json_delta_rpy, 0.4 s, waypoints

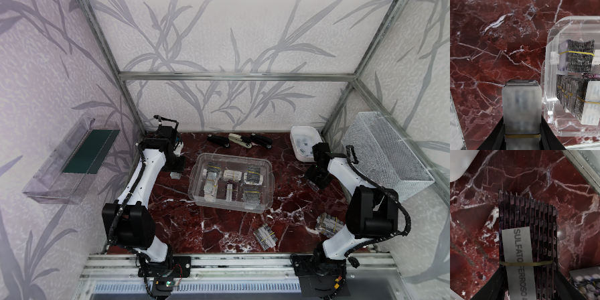R 330 -361 85, 16 -20 -97, -74 -67 1, 48. L 343 274 187, 30 -4 -95, -14 -99 0, 36. Camera -120 76 883, 63 -1 -77, -1 -100 1

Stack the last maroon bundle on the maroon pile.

{"right": {"position": {"x": -24.7, "y": 149.8, "z": 73.9}, "rotation": {"roll": -0.3, "pitch": -0.8, "yaw": 14.2}, "grip": 0.05}, "left": {"position": {"x": 0.0, "y": 0.0, "z": -0.1}, "grip": 0.25}}
